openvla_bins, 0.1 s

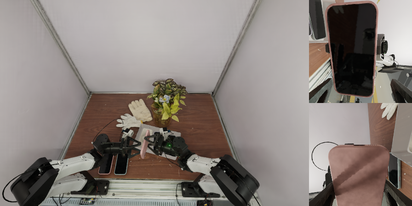R -38 221 742, -94 -17 31, 10 71 69, 74. L -84 240 702, 100 2 2, 2 -69 -73, 94. Camera 880, -2 -65 -76

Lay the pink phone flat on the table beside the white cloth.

128 128 128 128 128 128 89 130 128 128 128 128 128 255
